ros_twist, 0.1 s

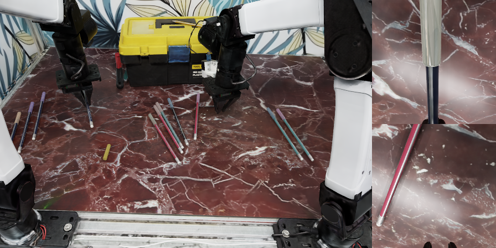R 316 -103 72, 3 3 -100, 40 -92 -2, 13. L 327 263 71, 0 0 -100, 39 -92 0, 6. Camera -214 -4 534, 71 -1 -70, 2 -100 3

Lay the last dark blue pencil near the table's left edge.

right_twist: {linear: {x: 0.037, y: 0.273, z: -0.011}, angular: {x: 0.01, y: 0.02, z: 0.17}}
right_gripper: {position: 0.012}
left_twist: {linear: {x: 0.096, y: 0.260, z: -0.008}, angular: {x: 0.00, y: 0.01, z: -0.14}}
left_gripper: {position: 0.000}
